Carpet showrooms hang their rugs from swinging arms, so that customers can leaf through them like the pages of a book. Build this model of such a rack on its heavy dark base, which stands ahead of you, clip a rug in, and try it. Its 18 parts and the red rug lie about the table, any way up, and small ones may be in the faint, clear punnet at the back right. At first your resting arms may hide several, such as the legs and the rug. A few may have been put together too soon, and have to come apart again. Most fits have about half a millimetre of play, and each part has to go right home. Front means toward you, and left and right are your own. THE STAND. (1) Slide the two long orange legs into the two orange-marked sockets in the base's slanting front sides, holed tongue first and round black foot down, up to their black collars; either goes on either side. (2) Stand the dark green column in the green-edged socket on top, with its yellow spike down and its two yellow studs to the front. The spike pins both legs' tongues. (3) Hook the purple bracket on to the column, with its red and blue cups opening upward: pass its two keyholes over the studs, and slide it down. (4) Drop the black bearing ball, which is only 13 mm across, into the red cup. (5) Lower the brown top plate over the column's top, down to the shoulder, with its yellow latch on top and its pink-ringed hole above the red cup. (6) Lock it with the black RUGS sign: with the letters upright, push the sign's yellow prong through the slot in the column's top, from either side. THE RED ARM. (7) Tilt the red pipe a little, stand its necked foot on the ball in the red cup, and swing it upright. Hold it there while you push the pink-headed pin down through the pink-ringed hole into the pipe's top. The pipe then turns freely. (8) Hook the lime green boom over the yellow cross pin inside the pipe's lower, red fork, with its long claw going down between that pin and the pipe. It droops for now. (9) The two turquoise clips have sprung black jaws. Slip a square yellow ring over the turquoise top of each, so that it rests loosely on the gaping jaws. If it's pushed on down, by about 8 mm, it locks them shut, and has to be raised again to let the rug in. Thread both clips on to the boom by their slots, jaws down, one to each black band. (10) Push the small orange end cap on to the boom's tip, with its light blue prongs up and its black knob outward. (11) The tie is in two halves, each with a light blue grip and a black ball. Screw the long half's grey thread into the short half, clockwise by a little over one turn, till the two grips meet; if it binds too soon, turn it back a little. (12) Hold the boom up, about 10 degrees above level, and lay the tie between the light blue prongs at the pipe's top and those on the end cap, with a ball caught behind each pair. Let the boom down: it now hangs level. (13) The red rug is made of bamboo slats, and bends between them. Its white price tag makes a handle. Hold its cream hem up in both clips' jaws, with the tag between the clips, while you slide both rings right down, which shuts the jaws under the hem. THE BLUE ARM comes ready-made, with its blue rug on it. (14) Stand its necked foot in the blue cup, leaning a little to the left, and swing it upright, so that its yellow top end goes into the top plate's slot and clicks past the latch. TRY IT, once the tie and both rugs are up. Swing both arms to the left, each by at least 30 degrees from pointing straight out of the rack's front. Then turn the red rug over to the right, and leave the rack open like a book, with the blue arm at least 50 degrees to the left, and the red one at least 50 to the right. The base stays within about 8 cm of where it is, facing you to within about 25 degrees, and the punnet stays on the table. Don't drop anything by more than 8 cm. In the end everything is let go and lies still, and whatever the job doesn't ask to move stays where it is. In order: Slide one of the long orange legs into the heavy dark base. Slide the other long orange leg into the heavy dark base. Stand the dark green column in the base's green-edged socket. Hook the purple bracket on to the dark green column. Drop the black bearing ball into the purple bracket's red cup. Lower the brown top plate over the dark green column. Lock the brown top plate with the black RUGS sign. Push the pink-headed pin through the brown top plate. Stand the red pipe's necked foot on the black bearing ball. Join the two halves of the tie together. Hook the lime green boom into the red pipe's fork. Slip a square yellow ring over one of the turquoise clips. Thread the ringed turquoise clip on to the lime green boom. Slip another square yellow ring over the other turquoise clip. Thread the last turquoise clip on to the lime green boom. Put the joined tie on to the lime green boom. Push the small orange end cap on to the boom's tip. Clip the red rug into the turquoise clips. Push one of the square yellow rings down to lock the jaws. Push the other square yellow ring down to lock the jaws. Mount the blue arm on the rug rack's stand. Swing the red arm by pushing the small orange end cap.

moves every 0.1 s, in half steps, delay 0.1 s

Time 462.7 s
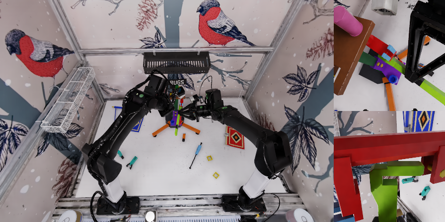C549 R513654378407535515534594495013 L504639376546573551545530416033

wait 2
R499502502
R499504502
R499506502
R499508502502500501490
R499510502502500505490
R498512504503498508490
R499516502503500512490
R497516501502500516490
